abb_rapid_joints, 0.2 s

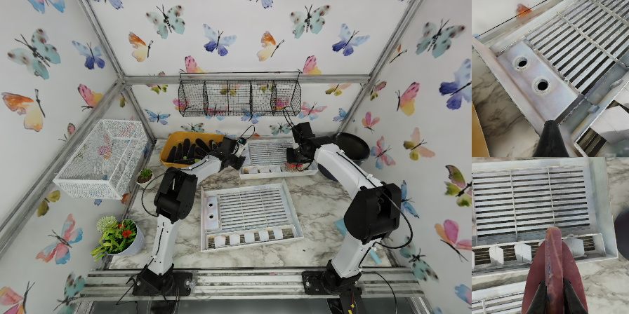R joints 13 107 95 -50 12 11, 459 -231 166, 49 -8 -87, -3 -100 8, 17. L joints -26 131 99 -14 9 8, 528 18 71, 56 -44 -71, -62 -79 0, 0. Camera -53 42 802, 63 0 -77, -1 -100 0
T_ROB_R: MoveAbsJ [13.4,107.4,95.0,-49.6,11.7,10.9], vmax, fine, tool0;
T_ROB_R: g_MoveTo 16.6;
T_ROB_L: MoveAbsJ [-25.7,130.5,99.0,-13.7,8.5,7.7], vmax, fine, tool0;
T_ROB_L: g_MoveTo 0.0;

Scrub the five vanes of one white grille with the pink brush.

T_ROB_R: MoveAbsJ [13.2,107.3,94.0,-48.6,11.5,10.7], vmax, fine, tool0;
T_ROB_R: g_MoveTo 0.0;
T_ROB_L: MoveAbsJ [-25.7,130.9,99.0,-14.9,8.6,7.6], vmax, fine, tool0;
